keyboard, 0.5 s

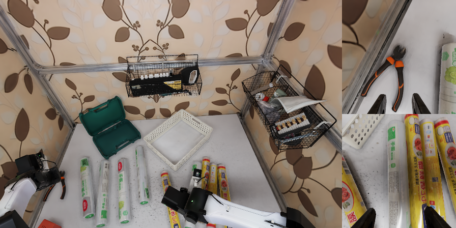R 78 750 261, 15 82 55, 97 -1 -25, 65. L -558 760 346, -25 85 46, 88 0 48, 35. Camera 869, -2 72 70, 100 2 0

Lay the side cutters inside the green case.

R> s1 L> a1 f14 w4 x1
